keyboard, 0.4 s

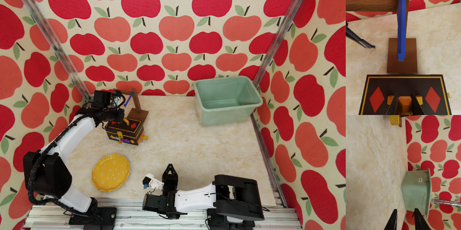R -22 764 272, 2 25 97, 9 -96 25, 25. L -279 686 532, 17 78 60, 97 -2 -26, 16. Camera 885, -1 79 61, 100 1 0

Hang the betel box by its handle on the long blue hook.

L> d2 r29 w10 i5 l1 x16
